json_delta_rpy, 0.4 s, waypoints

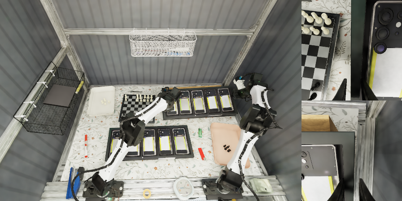R 540 -538 105, 52 3 -85, 5 -100 -1, 26. L 467 -35 82, 51 4 -86, 6 -100 -1, 27. Camera -120 68 883, 63 -2 -78, -2 -100 0

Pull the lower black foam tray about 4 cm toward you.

{"right": {"position": {"x": 0.7, "y": -0.4, "z": 0.8}, "rotation": {"roll": 0.2, "pitch": -0.2, "yaw": -0.1}}, "left": {"position": {"x": 0.0, "y": -1.6, "z": 0.4}, "rotation": {"roll": -0.3, "pitch": -0.2, "yaw": 0.0}, "grip": 0.27}}
